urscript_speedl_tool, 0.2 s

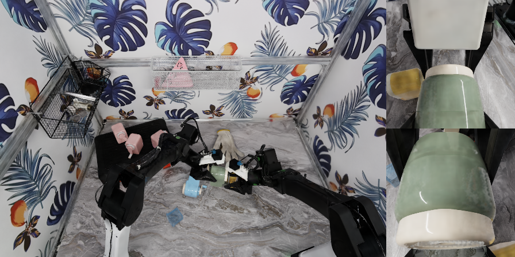R 142 753 403, -80 57 20, 24 0 97, 54. L 83 714 415, 77 61 -19, -23 -2 -97, 56. Camera 872, 0 74 67, 100 0 0

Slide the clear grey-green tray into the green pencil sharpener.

speedl(in_tool([0.009, 0.001, 0.000, -0.01, 0.03, -0.01]), a=5) # right
rq_move(205) # right
speedl(in_tool([0.007, 0.001, 0.003, 0.01, 0.02, 0.01]), a=5) # left
rq_move(213) # left
